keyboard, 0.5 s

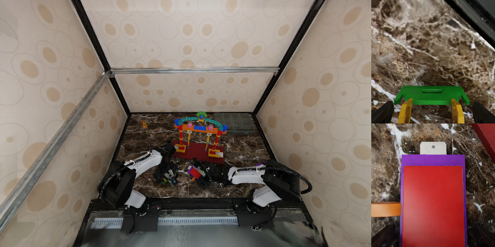R 105 880 300, -40 86 31, 61 0 79, 90. L -107 845 284, 12 98 -15, -77 0 -63, 90. Camera 897, 0 76 65, 100 0 0

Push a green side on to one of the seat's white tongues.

-
